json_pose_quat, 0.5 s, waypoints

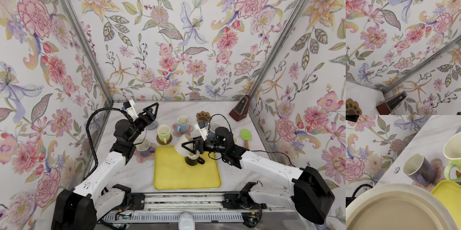R 222 -12 215, 27 92 -27, 62 -38 -69, 84. L 337 153 356, 82 -54 18, -44 -39 81, 89. Camera -150 62 860, 66 0 -75, -1 -100 0
{"right": {"position": [0.222, -0.012, 0.215], "rotation": [0.521, -0.773, -0.193, -0.306], "gripper": 0.084}, "left": {"position": [0.337, 0.153, 0.356], "rotation": [0.537, 0.630, 0.122, 0.548], "gripper": 0.089}}

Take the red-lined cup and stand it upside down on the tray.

{"right": {"position": [0.187, 0.024, 0.167], "rotation": [0.423, -0.785, -0.311, -0.329], "gripper": 0.044}, "left": {"position": [0.341, 0.159, 0.360], "rotation": [0.530, 0.621, 0.130, 0.563], "gripper": 0.090}}
